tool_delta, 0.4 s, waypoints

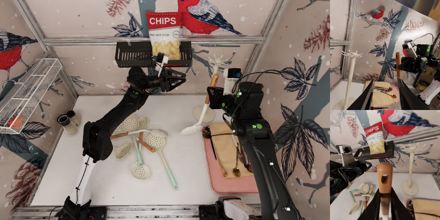R 179 458 478, -34 24 91, 92 28 27, 19. L 71 461 552, 97 -22 -6, -13 -29 -95, 45. Camera 874, 0 77 64, 100 0 0

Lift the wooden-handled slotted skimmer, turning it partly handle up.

R491527542469495501481 L503445455531498513501
